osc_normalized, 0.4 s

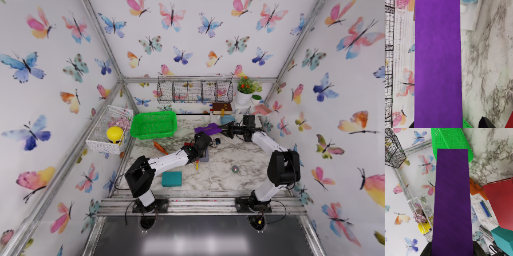R 407 -130 233, 32 89 -31, -42 -16 -89, 30. L 359 -8 222, 90 -19 -40, -43 -16 -89, 50. Camera -124 59 888, 64 0 -77, 0 -100 0

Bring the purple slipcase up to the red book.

[0.000, 0.000, 0.000, 0.000, 0.000, 0.000, 1.00, 0.003, -0.001, 0.001, 0.000, 0.000, 0.000, -0.02]
